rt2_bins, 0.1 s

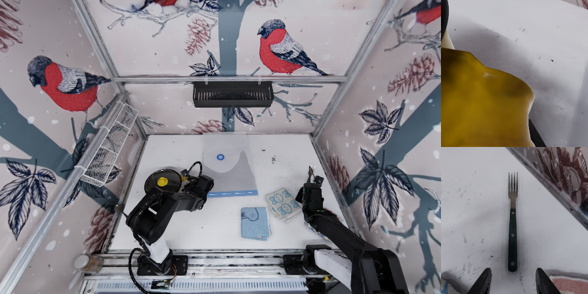R 290 -369 80, 70 -41 -59, -50 -86 1, 42. L 361 228 42, 72 41 -56, 54 -84 8, 22. Camera -98 64 897, 64 0 -77, -1 -100 0

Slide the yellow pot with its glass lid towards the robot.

0 128 128 128 128 128 128 138 122 125 127 128 128 127 255
